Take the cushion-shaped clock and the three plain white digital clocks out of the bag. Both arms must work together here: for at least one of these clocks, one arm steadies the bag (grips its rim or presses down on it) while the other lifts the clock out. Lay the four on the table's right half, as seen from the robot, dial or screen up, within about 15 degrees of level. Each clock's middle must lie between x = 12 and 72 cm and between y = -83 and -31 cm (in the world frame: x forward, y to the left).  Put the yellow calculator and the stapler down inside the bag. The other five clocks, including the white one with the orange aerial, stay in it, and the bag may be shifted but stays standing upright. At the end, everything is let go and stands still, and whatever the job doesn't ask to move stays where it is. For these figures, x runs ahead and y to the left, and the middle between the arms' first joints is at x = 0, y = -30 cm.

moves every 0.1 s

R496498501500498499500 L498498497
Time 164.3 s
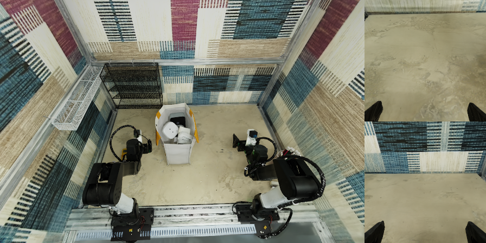C552 R589692377493511599600502507093 L437707377494549587600501506093

R492497502499496499500 L495497493
R480492506499491497500 L490493485
R469484509499486495500 L485489477
R454474513499480492500 L484482481
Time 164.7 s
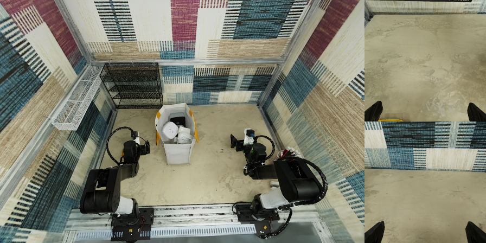C552 R585692378488515598599501512093 L435705374494548588600500507093

R446471513497476490500 L489481487
R440472508494473489500 L497473500499504500500
R440477503491472488500 L501463510498505500500
R441480496489472488486 L506443521499507501500
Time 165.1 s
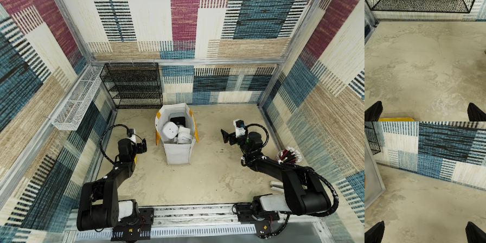C552 R566680383463519591592492539090 L432695374495547588600500506093

R442481491488472488486 L509432525499507502500
R443479485487472488482 L514434521496508503500
R445477481488471488489 L518442516492509503500
R447475475488471488483 L525453511488511505500
